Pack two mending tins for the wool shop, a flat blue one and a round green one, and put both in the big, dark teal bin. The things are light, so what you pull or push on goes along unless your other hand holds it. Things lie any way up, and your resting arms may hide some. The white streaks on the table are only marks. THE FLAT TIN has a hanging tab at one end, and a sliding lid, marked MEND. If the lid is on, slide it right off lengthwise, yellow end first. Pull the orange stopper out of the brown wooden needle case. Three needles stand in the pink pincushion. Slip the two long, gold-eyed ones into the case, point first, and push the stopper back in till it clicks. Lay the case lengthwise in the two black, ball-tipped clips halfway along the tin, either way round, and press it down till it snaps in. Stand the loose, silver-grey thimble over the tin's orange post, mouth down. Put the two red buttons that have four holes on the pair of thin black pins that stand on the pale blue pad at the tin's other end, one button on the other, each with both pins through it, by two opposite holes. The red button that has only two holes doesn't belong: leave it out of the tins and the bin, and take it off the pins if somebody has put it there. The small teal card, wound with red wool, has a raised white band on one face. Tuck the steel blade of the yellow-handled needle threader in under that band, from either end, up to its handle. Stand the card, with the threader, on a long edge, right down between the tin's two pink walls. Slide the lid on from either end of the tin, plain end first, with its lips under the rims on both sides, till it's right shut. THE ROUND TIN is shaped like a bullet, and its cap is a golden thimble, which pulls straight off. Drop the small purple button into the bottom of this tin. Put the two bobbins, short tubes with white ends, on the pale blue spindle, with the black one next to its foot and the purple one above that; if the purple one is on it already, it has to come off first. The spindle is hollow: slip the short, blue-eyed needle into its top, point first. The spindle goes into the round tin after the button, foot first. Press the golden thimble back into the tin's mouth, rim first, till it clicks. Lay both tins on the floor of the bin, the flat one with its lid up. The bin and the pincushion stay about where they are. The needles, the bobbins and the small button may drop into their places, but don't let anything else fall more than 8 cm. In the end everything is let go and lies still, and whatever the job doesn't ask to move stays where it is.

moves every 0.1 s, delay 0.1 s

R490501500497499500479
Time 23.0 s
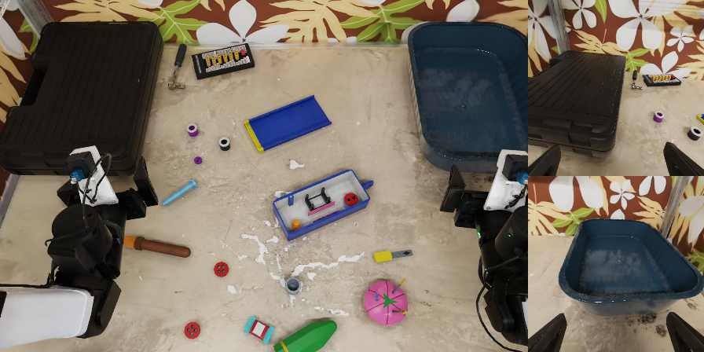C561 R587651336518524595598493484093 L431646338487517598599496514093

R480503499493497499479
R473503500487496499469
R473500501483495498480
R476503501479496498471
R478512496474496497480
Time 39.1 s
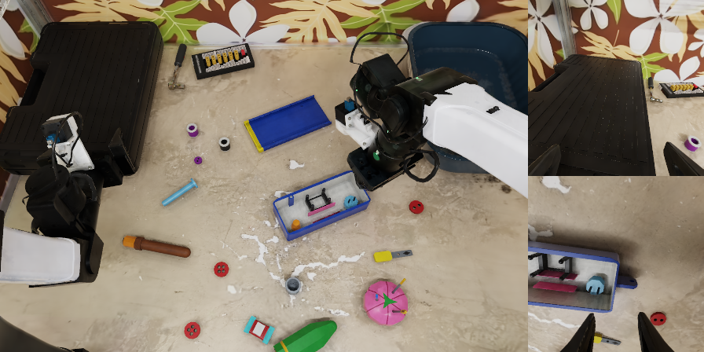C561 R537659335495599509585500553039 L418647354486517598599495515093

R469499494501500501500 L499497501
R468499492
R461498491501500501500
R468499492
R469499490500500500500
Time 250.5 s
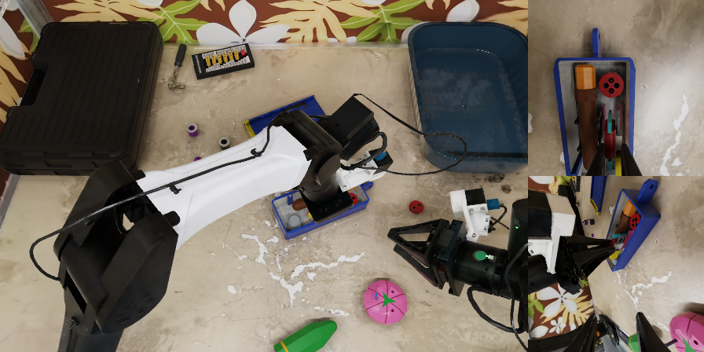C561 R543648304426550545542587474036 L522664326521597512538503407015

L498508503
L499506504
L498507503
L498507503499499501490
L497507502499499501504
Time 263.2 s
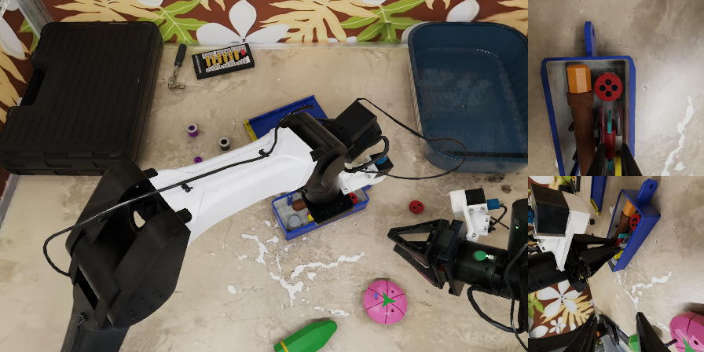C561 R543648304426550545542587474036 L522666326518598510537502407015

L496502503500500500490
L496503503
L496503503500500500504
L497502503
L498502503
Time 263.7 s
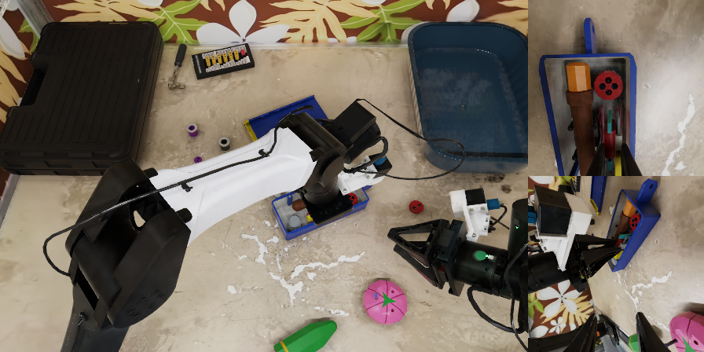C561 R543648304426550545542587474036 L522666326518598509537502407015

L498502503501500500490
L499501503
L500500502501501500504
L501499502
L501499502
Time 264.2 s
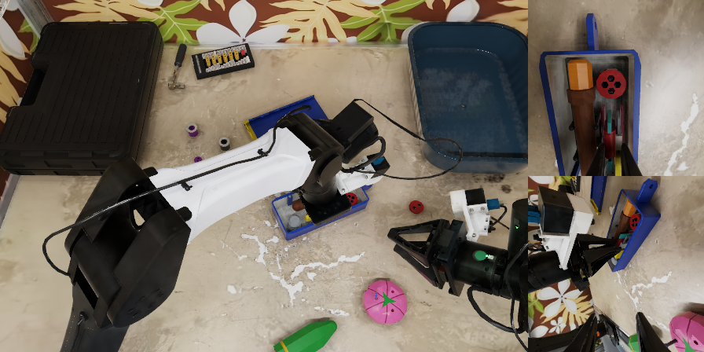C561 R543648304426550545542587474036 L521667326518598510537502407015

L500499502501500500490
hold
L500500501500500500504
L501500501
hold
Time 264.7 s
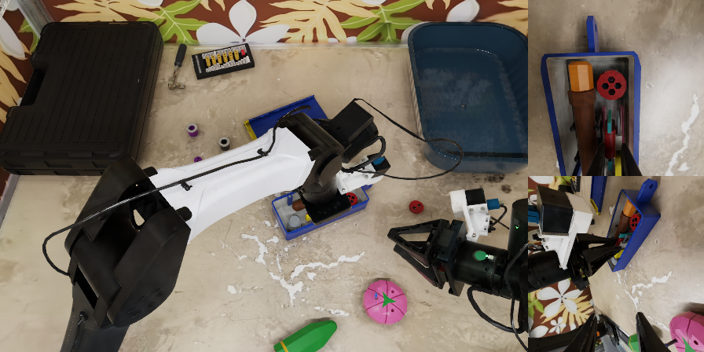C561 R543648304426550545542587474036 L521667326518598510537503407015

L502501501500499499490
hold
L502501501500499500504
L501502500
L501503500
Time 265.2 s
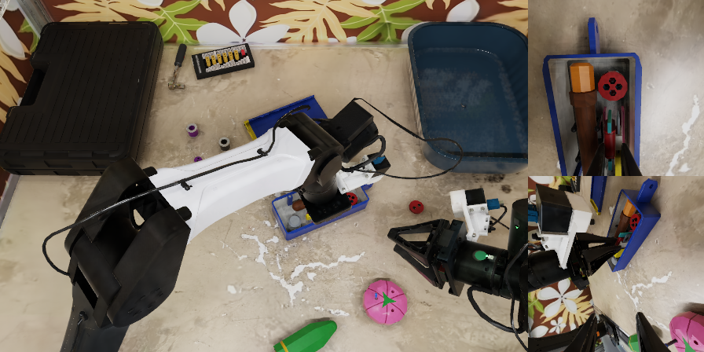C561 R543648304426550545542587474036 L521667326518598510537503407015

L501503500499499500490
L501504500
L501505500499499500504
L501505500
L501507500
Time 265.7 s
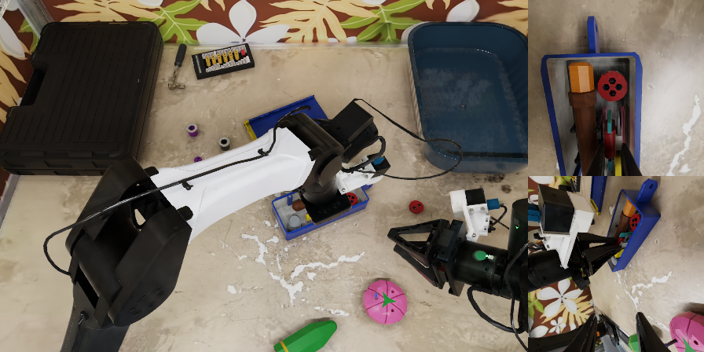C561 R543648304426550545542587474036 L521667326518598510537503407015

L501509500500499500490
L500512500
L500514499499499500504
L499514498
L498512498
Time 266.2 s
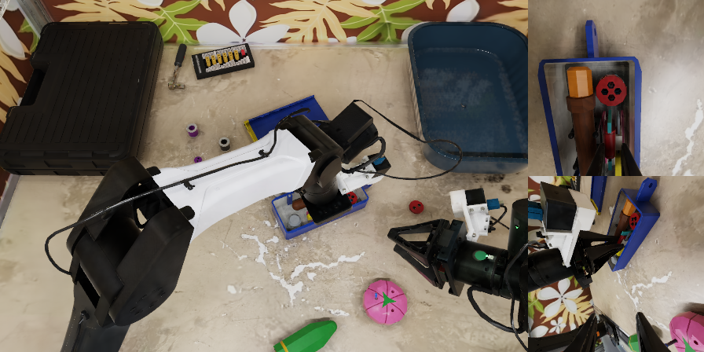C561 R543648304426550545542587474036 L522669327519598511537503407015

L498509498499499501490
L498507498
L498507498499499501504
L498507498
L498506498
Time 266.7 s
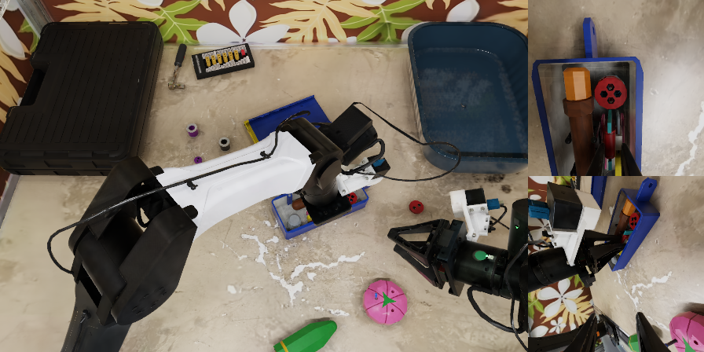C561 R543648304426550545542587474036 L522669327519598511537503407015

L498505498499499501490
L498505498
L498505498499500501504
L498505498
L498505498
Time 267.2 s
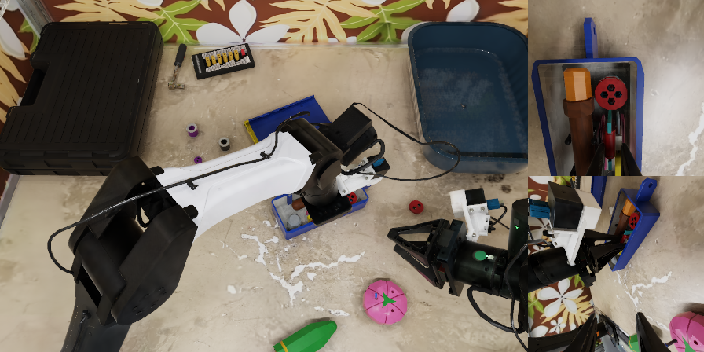C561 R543648304426550545542587474036 L522669327519597511537503407015

L498505498499500501490
L498505498
L498505498499500501504
L498505498
L498505498
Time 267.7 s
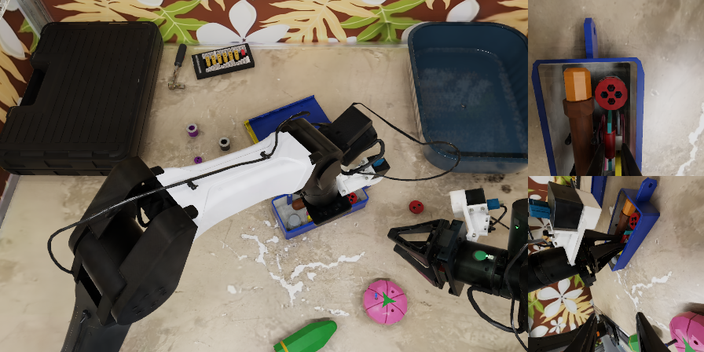C561 R543648304426550545542587474036 L522669327519597511537503407015

L499502499500500501490
L500500501500500500490
L501500501500500500514
L501500501500500500505
hold
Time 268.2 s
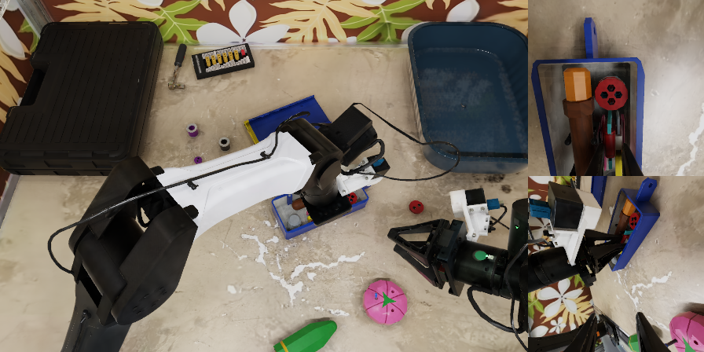C561 R543648304426550545542587474036 L522670327519598511538503407021

L501497501
L501495501
L501495501
L501495501
L501496501
L501496501
L501486501
L501477501
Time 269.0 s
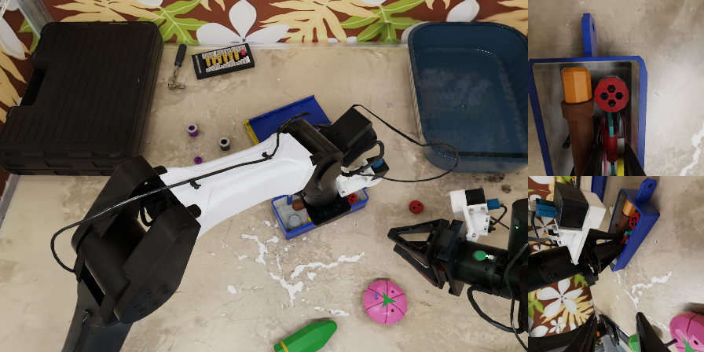C561 R543648304426550545542587474036 L522671327519598510538503407019

L501467501
L501459501
L494463513502500497529
L487468525502500495529
L486474524502500495516
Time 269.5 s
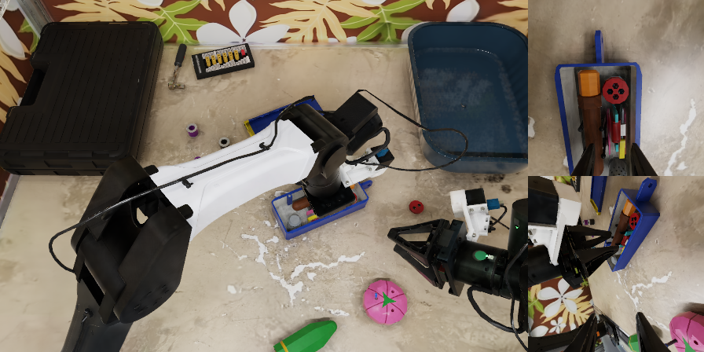C561 R543648304426550545542587474036 L520663332519598511540503409047

L486480529503501493540
L490485529504503492540
L492487532504505490525
L493489538505505489506
L492492543506504488500
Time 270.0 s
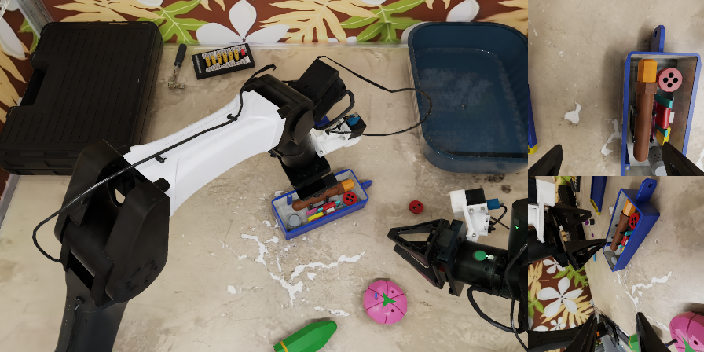C561 R543648304426550545542587474036 L512661343524596513543502410092

L493496542505504489500
L494500540505505489500
L495500540505505489500
L496499539505505489500
L496497539505505489500
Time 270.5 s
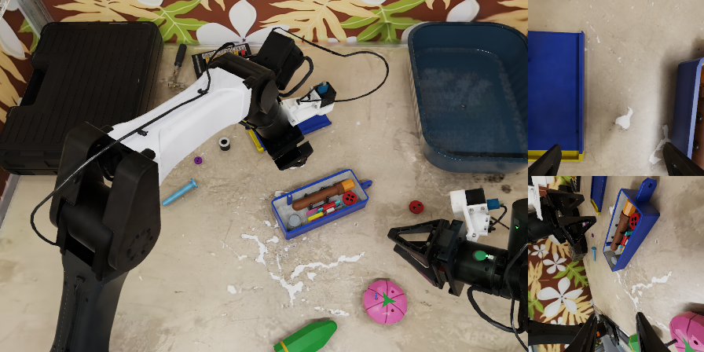C561 R543648304426550545542587474036 L504663361533593517545500411092

L498496535505505490500
L499496529505505491500
L502496523505505492500
L504496518504506493500
L506495513504505494500
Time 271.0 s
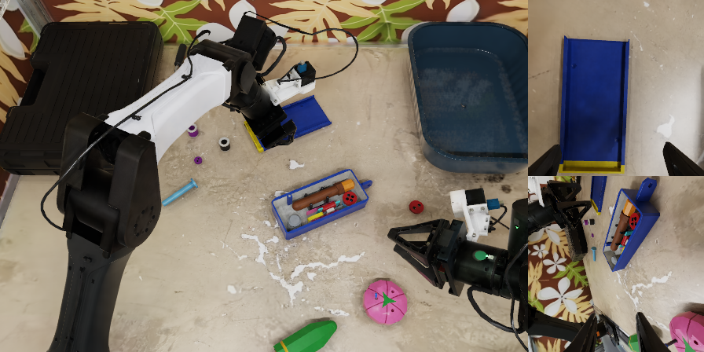C561 R543648304426550545542587474036 L501664371539590520545500411092

L506496511503505494500
L505498509503505495500
L505500510503504495500
L505501510503504496500
L505501511503504496500
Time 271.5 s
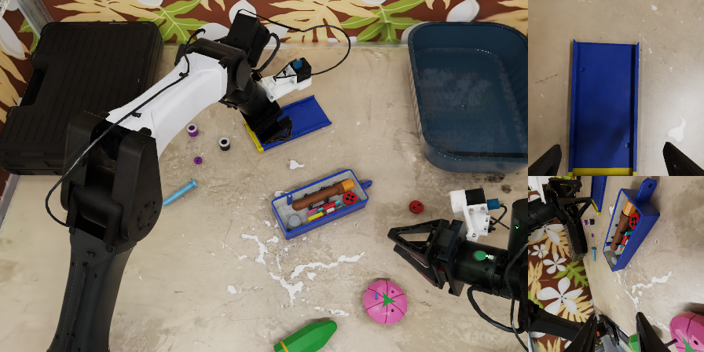C561 R543648304426550545542587474036 L500666373541589520545499411092

L505500511503504496500
L505498509503504496500
L506496507503504496500
L507494506503504496500
L508493505503504496500
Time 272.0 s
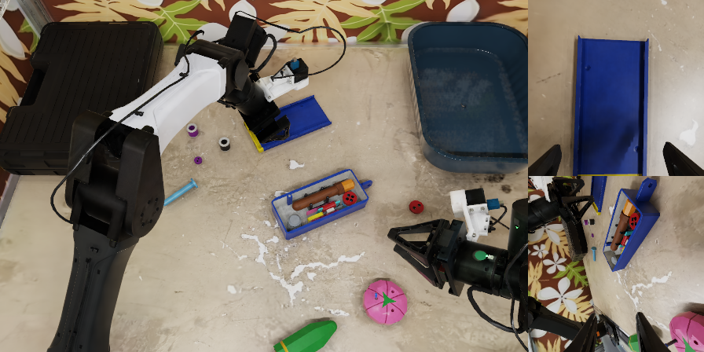C561 R543648304426550545542587474036 L499667375541589520544499410092

L507493504503503496500
L507494504503503497500
L506495503502503497500
L504496503502502498500
L503498501
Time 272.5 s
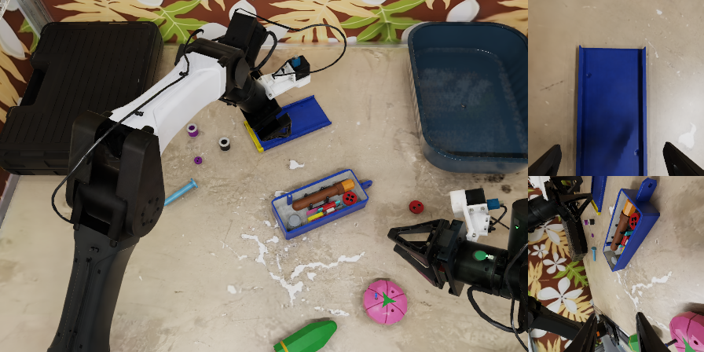C561 R543648304426550545542587474036 L501666376545587521542500409092

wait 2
L499502499
L499502498
L499502498
L499502498
L499502498
L499502498
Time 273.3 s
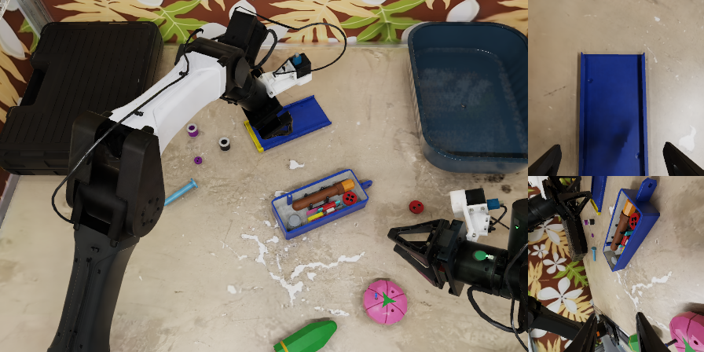C561 R543648304426550545542587474036 L501666377545587521542500409092

hold
hold
L500498501
L500498501
L500505501
L501510502
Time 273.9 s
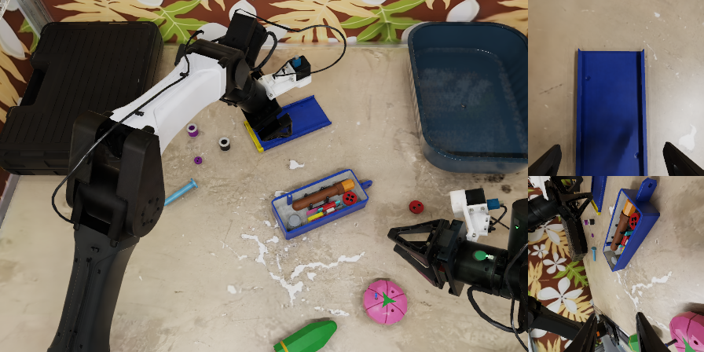C561 R543648304426550545542587474036 L501667376545587520542500409092

L501514502
L501515502
L501516501
L500517500
L500518500
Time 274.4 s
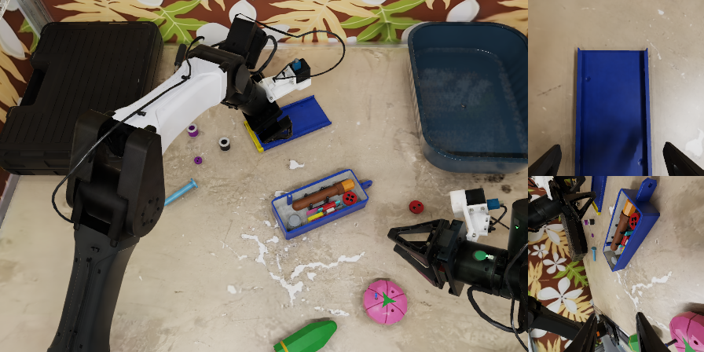C561 R543648304426550545542587474036 L501670377545587521542501409092

L500518500
L500517500
L500514500
L500511500
L500509500
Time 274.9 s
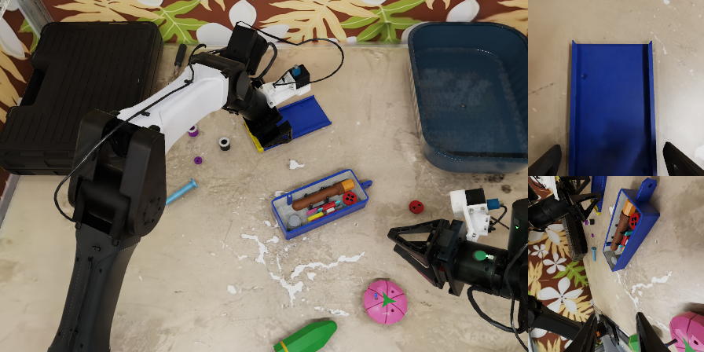C561 R543648304426550545542587474036 L501672377545586522542501409092

L500508500
L500509499
L500509499
L500508499
L500505499
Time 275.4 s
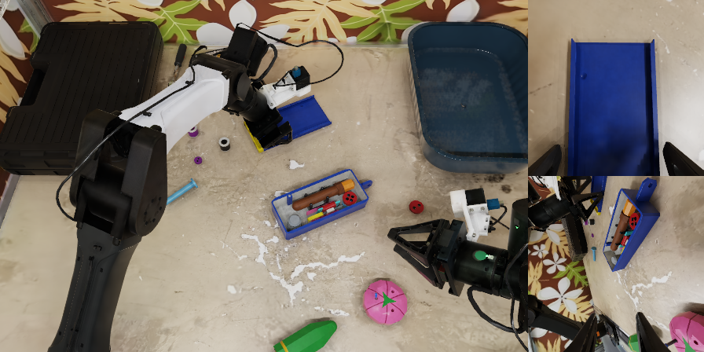C561 R543648304426550545542587474036 L501674377545587521542500409092

hold
hold
hold
L500499500500500500479
L499499500500500500479
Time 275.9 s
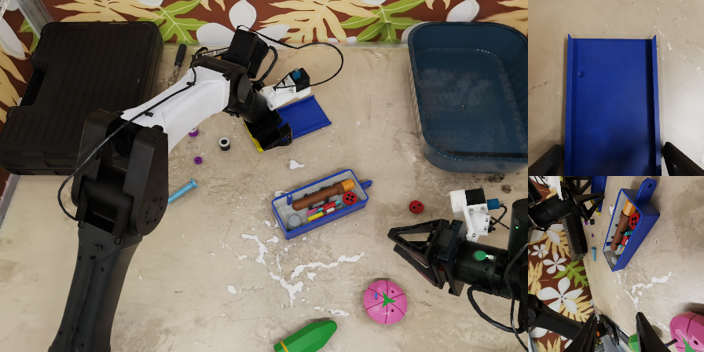C561 R543648304426550545542587474036 L501675377545587521542500409083

L499499500500500500488
L500499500500500500491
L500499500500500500491
L500499500500500500491
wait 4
L499487498
L499474496
L495460482500494500490
L492446468500489500490
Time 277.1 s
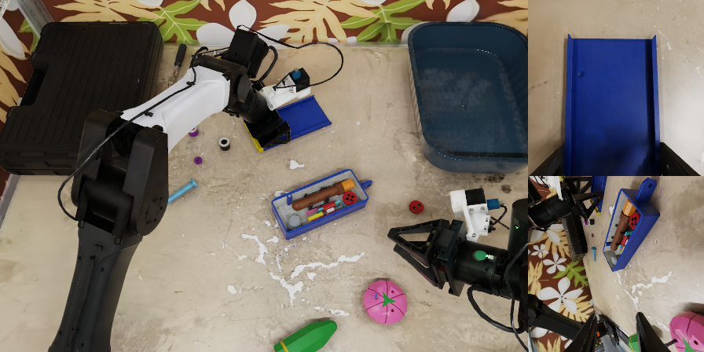C561 R543648304426550545542587474036 L501674375544587520542499409081

L488445460501484499490
L491447463505482498490
L493457471508482497490
L492469473508481497490
L490474474507480497490
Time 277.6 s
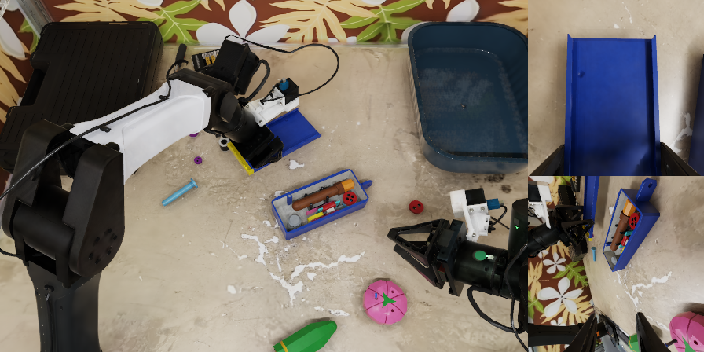C561 R543648304426550545542587474036 L494664356537590523559496419081

L490474475508480497490
L490472475509480497490
L490472475509480497490
L490474475509480497490
L489477475508479497490
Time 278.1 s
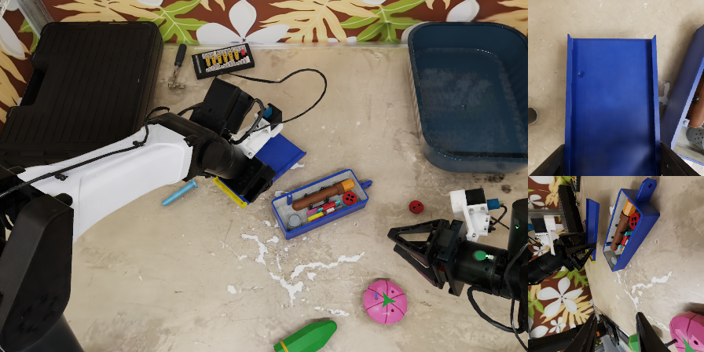C561 R543648304426550545542587474036 L488663339530590531575498433081

L488480473508479497490
L487481473508479497490
L486483472508479497490
L486483472507478497490
L486485472507478497490
